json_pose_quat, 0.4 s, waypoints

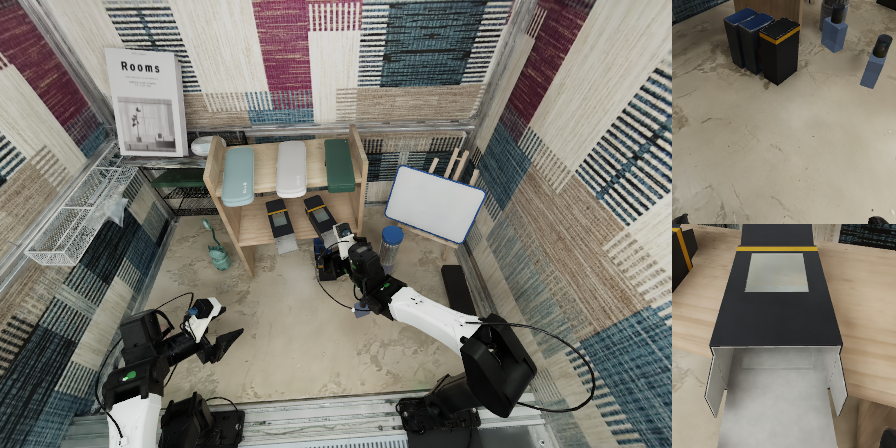R 397 -59 227, 87 38 -31, 40 -92 1, 91. L 196 218 211, 60 -67 -43, -75 -67 0, 74. Camera -83 -31 900, 64 -4 -77, -6 -100 0
{"right": {"position": [0.397, -0.059, 0.227], "rotation": [0.116, -0.791, -0.170, -0.576], "gripper": 0.091}, "left": {"position": [0.196, 0.218, 0.211], "rotation": [0.217, 0.771, -0.347, 0.489], "gripper": 0.074}}

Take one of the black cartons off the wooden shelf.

{"right": {"position": [0.441, -0.042, 0.234], "rotation": [0.118, -0.783, -0.173, -0.585], "gripper": 0.092}, "left": {"rotation": [0.217, 0.771, -0.346, 0.488], "gripper": 0.075}}
